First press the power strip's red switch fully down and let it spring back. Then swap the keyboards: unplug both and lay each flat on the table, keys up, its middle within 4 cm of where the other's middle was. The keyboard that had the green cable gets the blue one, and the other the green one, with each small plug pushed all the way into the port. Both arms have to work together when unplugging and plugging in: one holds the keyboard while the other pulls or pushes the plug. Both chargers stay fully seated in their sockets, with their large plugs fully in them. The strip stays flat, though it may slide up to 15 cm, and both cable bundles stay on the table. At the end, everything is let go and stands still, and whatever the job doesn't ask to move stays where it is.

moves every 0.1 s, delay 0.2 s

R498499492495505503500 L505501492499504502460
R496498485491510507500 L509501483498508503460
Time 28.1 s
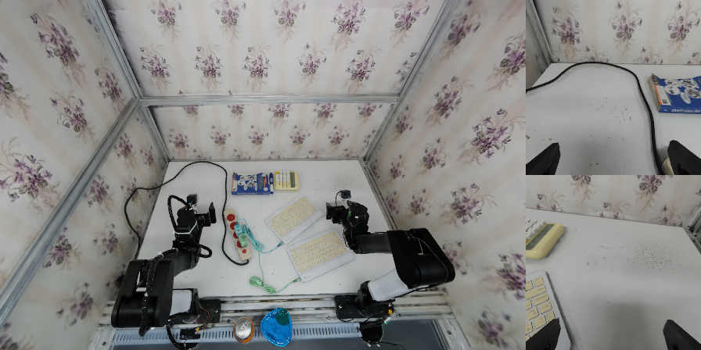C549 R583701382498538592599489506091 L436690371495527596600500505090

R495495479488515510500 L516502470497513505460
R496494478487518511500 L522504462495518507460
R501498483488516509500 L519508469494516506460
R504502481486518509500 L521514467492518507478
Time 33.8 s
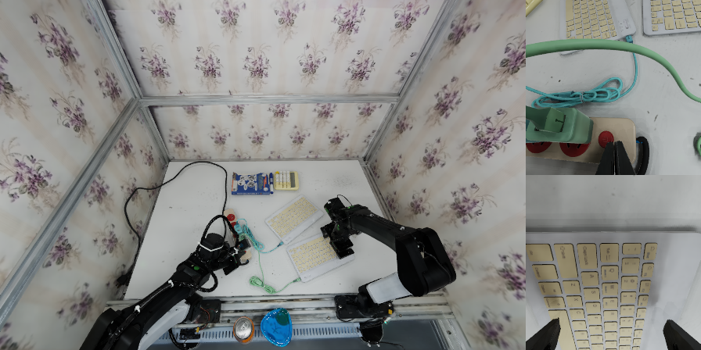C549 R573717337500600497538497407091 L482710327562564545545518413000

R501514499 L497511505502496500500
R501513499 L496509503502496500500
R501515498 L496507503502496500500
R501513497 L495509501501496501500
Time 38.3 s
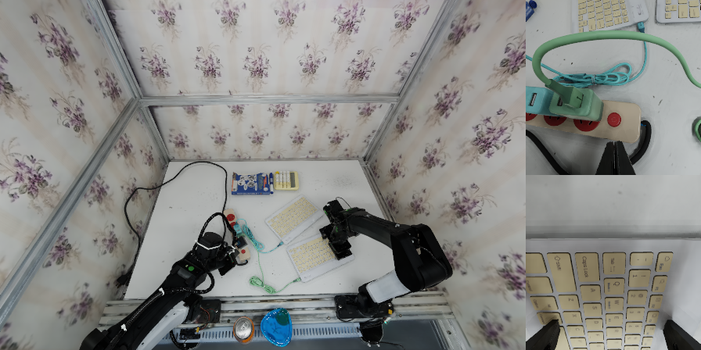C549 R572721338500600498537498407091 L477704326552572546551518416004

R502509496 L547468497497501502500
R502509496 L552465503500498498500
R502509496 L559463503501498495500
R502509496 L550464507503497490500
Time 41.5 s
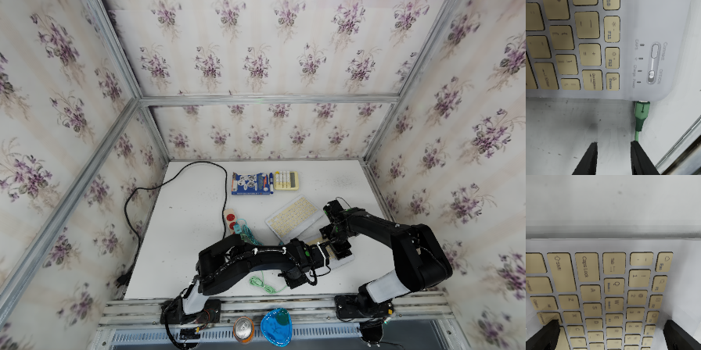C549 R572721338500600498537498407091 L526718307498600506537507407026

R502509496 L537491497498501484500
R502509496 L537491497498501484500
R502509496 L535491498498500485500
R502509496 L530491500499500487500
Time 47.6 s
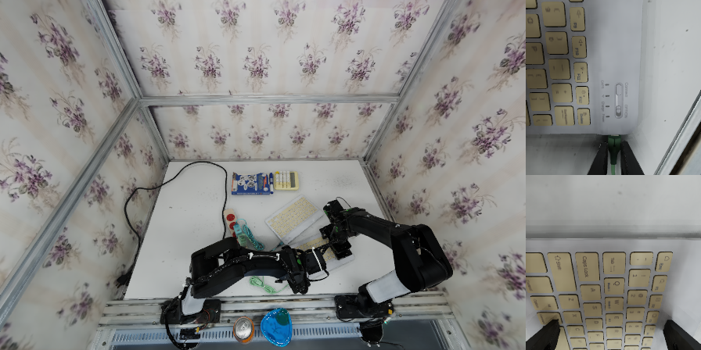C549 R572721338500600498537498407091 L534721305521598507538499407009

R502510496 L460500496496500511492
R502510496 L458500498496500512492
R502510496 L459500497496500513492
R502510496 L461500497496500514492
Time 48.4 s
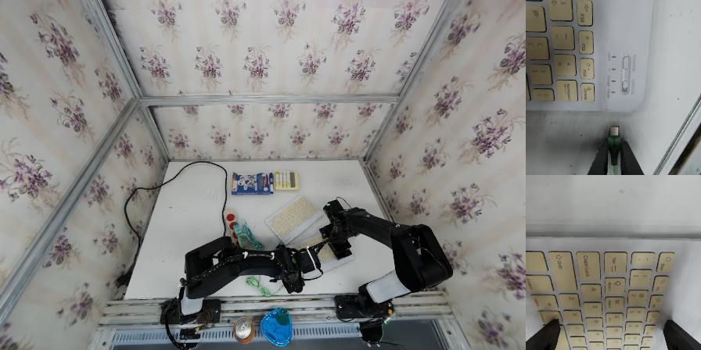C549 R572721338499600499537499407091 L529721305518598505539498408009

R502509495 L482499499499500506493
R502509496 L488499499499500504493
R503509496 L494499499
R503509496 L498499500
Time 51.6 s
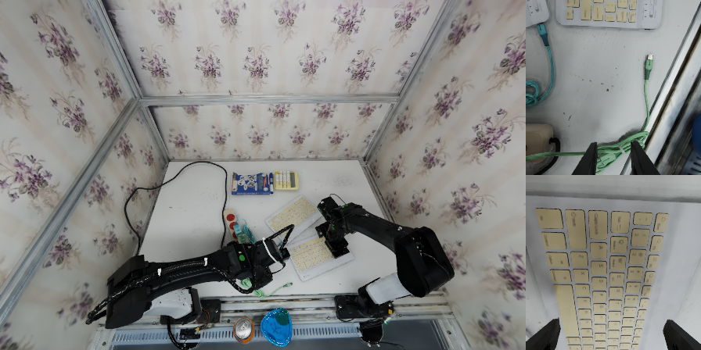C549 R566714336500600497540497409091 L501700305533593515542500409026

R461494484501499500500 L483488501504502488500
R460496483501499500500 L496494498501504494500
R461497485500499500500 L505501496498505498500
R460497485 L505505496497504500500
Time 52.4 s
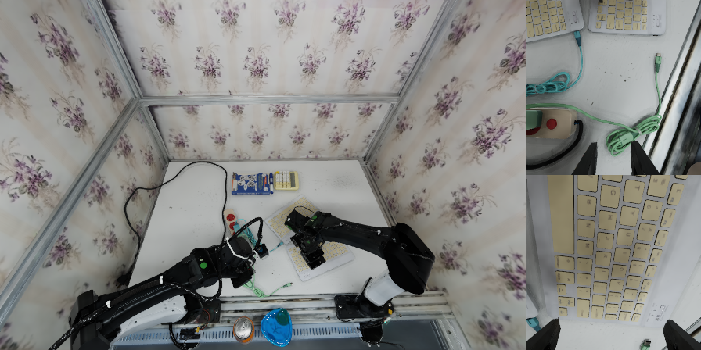C549 R540713325501600498549498413091 L491694307547585523543501410026

R464497486500499500500 L503500500
R475497489 L503499501
R487504493
R497510496
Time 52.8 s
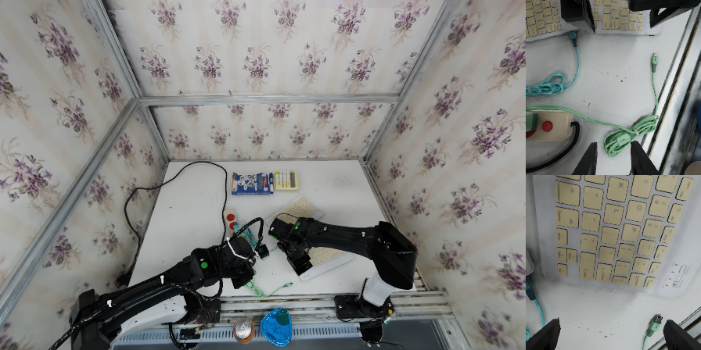C549 R529713321501600498552498415091 L492694307548585522541500409026

R499510497
R500513497
R501514496
R501513496
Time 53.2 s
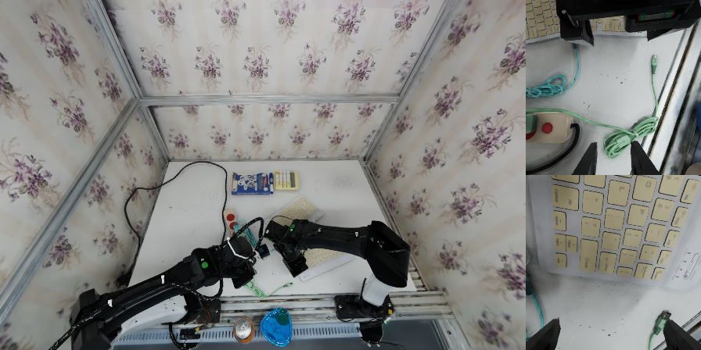C549 R525715321501600498551498414091 L492694307549585522541500409026

R501512496
R500511497
R501511496
R501510496
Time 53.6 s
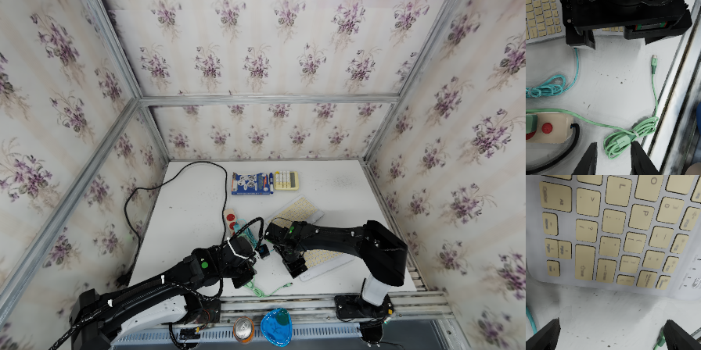C549 R525718320501600498551498414091 L492694307549585522541500409026

R501509496
R501507496
R501507496
R502505495
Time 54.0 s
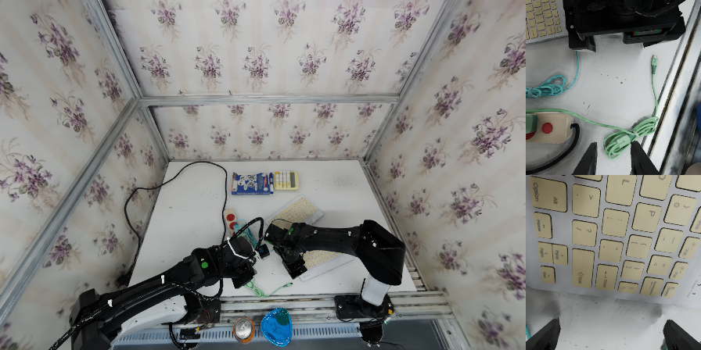C549 R525721321501600499551498414091 L492694307549585522541500409026

R502504495
R503503495
R503503495
R503503495
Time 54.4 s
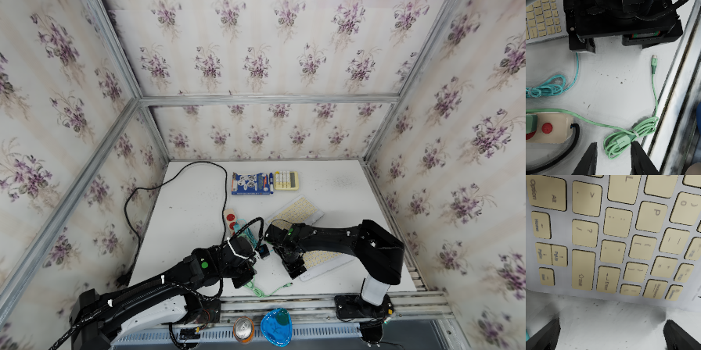C549 R525721321500600499550499414091 L492694307549585522541500409026

R502502496
R501501497
hold
hold
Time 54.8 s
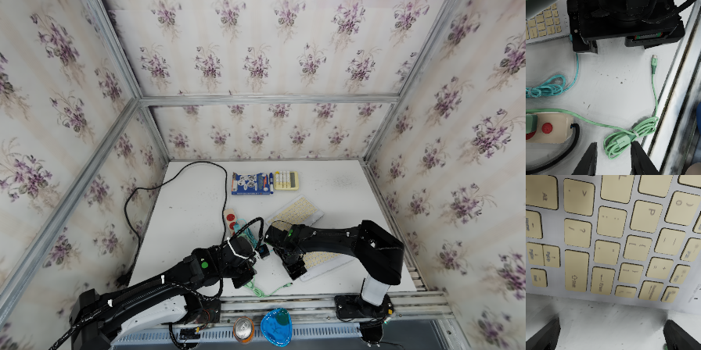C549 R525722320501600498551498414091 L492694307549585522541500409026

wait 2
R504501500
R507501500
R510501502500502501500
R513500503500503501500
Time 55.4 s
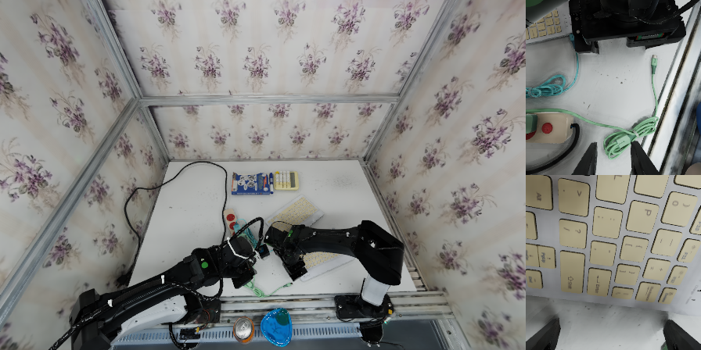C549 R526723319502600498551498414091 L492694307549585522541500409026

R520499504500504500500
R526499507500506499500
R532499509500508498500
R535499510500508498500
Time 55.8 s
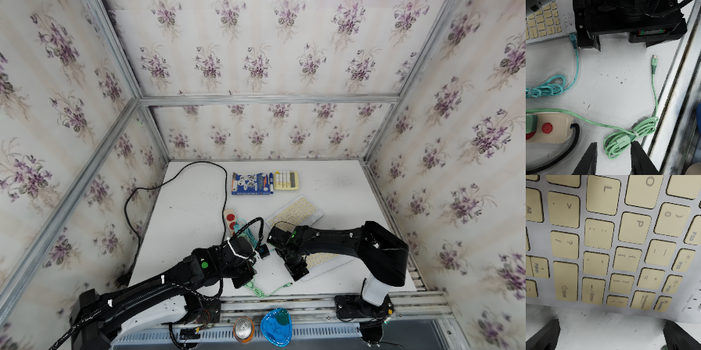C549 R528723320499600498549499413091 L492694307549585522541500409026

R538499511500507497500
R539499511501505497500
R539499511501501496500
R540499510501498496500
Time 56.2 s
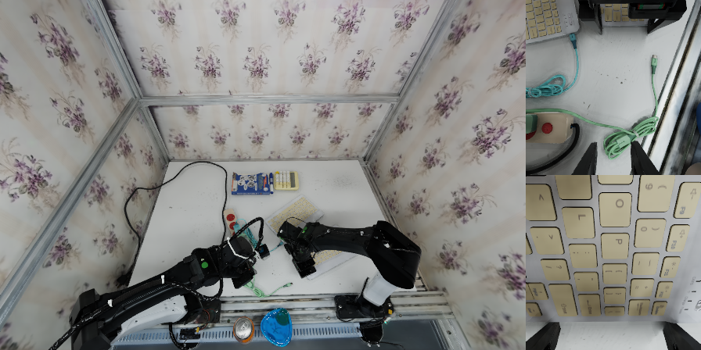C549 R536723322497600497541499409091 L492694307549585522541500409026

R540499510501495496500
R540499509502494495500
R539499509502492495500
R539499509502491495500
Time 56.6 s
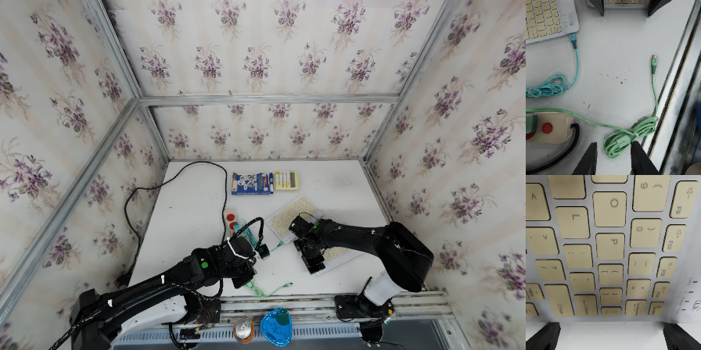C549 R545723325496600497540499408091 L492694307549585522541500409026

R540499510502490495500
R541499509502490495500
R540499509502489495500
R539499509502488495500
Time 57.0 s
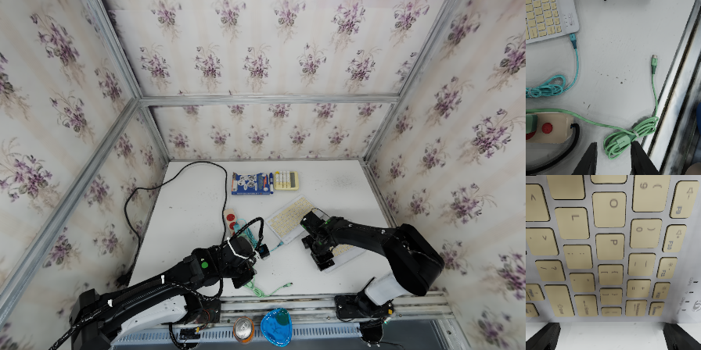C549 R554723328496600497543499410091 L492694307549585522541500409026

R538499510502487495500
R537499510502487495500
R537499511502487495500
R537499511503487495500
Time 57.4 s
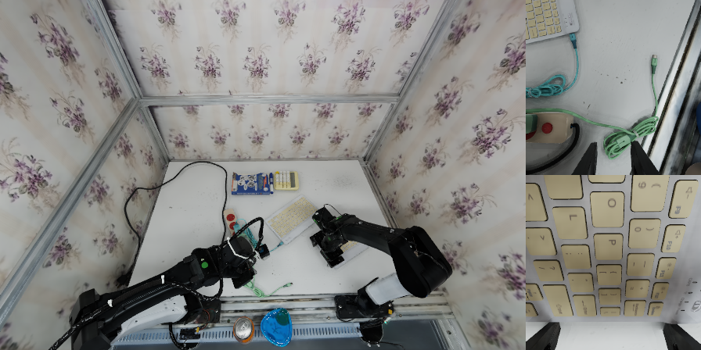C549 R563723331495600496549499413091 L492694307549585522541500409026

R536499512503487494500
R535499513503487494500
R535499515504487494500
R534499516503488495500
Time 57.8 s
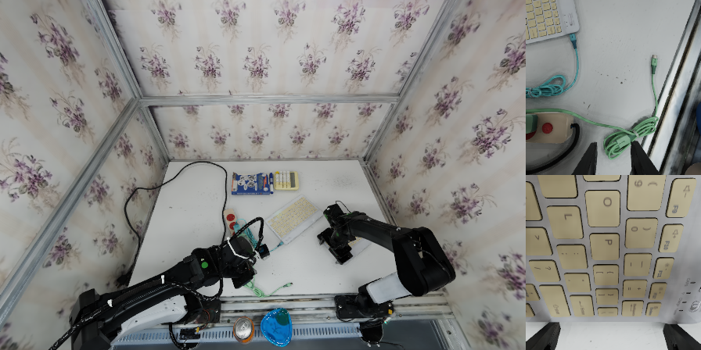C549 R571723333495600495556499417091 L492694307549585522541500409026

R533499517503488495500
R531498519504488495500
R531499521504488495500
R532498523505488495500
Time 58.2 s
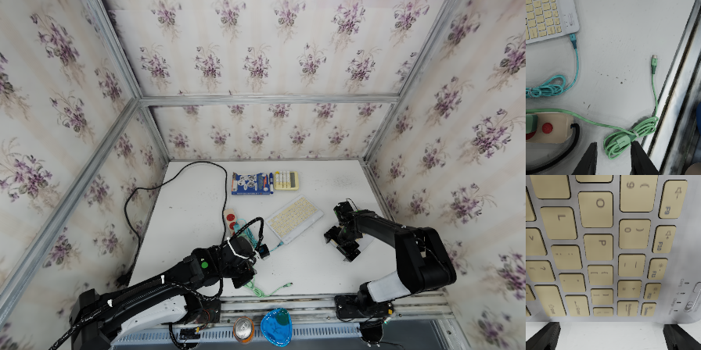C549 R579723336495600495562499421091 L492694307549585522541500409026

R531498524505489494500
R531498524505490494500
R529499525505490494500
R529499525506492494500
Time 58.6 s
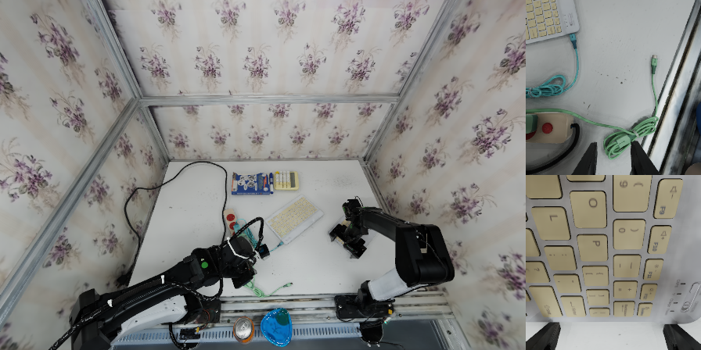C549 R585723338494600493567499426091 L492694307549585522541500409026

R528498526506492494500
R528498527506493493500
R528498528507494493500
R528499529507494494500
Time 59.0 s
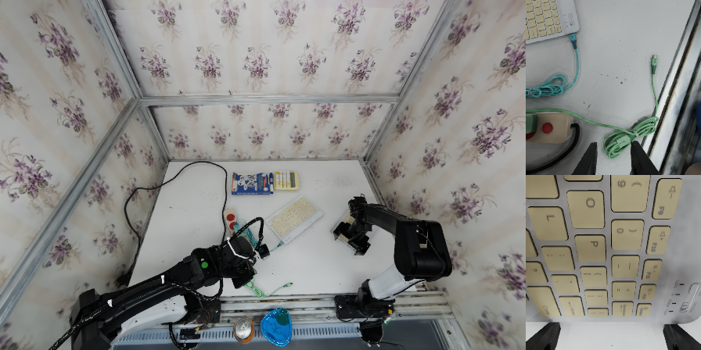C549 R589723341494599492572499430091 L492694307549585522541500409026

R524499526507495494500
R520499523507496494500
R516499520507497493500
R515499519507498494500
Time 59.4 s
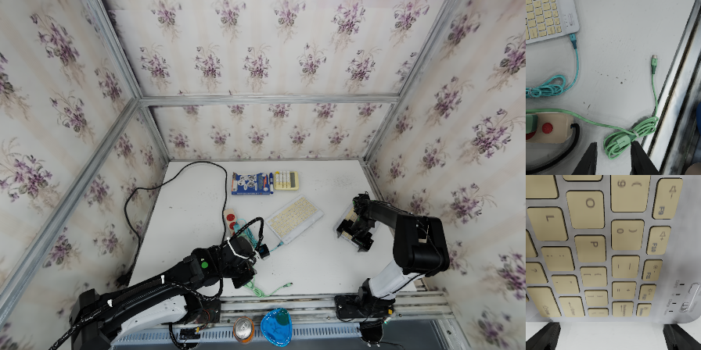C549 R593723344494599491574499433091 L492694307549585522541500409026

R511497515507499494500
R507496511507499494500
R504489507507499494500
R502482504507500494500
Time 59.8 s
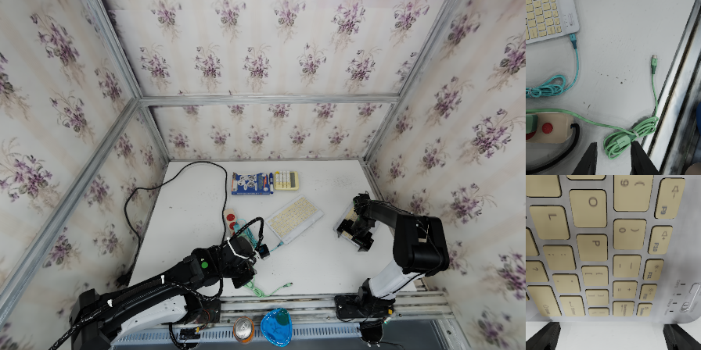C549 R593723344494599492575499434091 L492694307549585522541500409026

R501474502506500496500
R498468500505500498500
R491474504502502499500
R484480511
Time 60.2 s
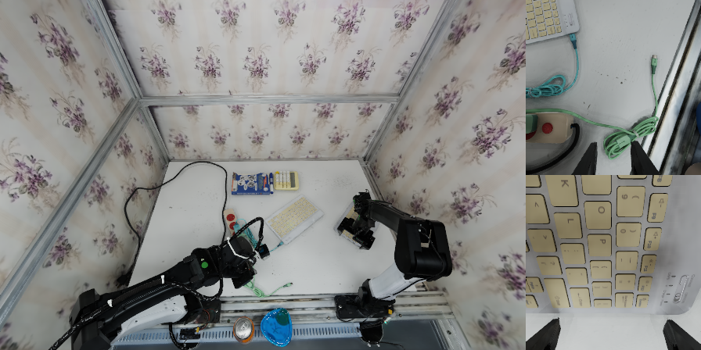C549 R595719345499600497576499435091 L492694307549585522541500409026

R474486520501504500500
R469491524500506500500
R471494522500507501500
R471493523500508501500
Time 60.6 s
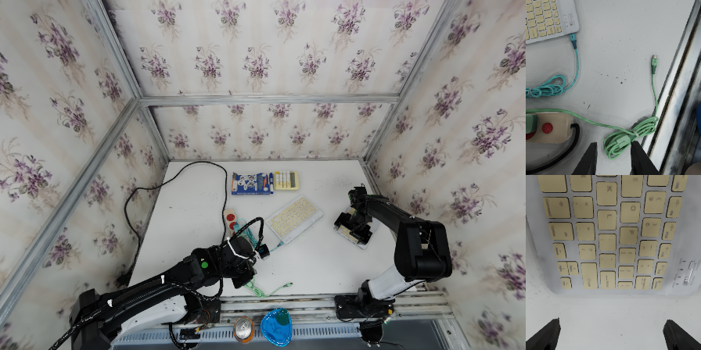C549 R589714349500600499576499435091 L492694307549585522541500409026

R470492524500508501500
R465491528500508501500
R474493518500507501500
R475493516500507501500
